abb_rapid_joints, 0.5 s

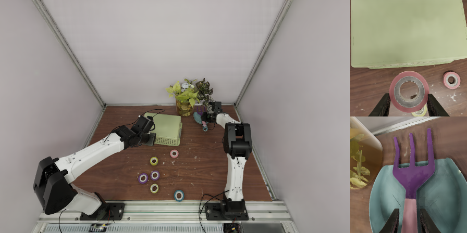R joints -2 132 98 -17 -16 11, 586 -275 31, 60 26 -76, -1 -94 -33, 28. L joints -38 91 73 -42 -12 -22, 335 90 152, 51 -13 -85, -23 -97 2, 50. Camera -53 -65 796, 65 1 -76, 0 -100 -1
T_ROB_R: MoveAbsJ [-2.2,132.2,97.6,-17.0,-16.0,11.0], vmax, fine, tool0;
T_ROB_R: g_MoveTo 27.6;
T_ROB_L: MoveAbsJ [-38.4,91.3,72.9,-42.1,-11.9,-21.8], vmax, fine, tool0;
T_ROB_L: g_MoveTo 50.4;

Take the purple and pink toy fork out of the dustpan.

T_ROB_R: g_MoveTo 28.2;
T_ROB_L: MoveAbsJ [-37.5,102.2,83.0,-42.3,-10.5,-19.5], vmax, fine, tool0;
T_ROB_L: g_MoveTo 8.6;
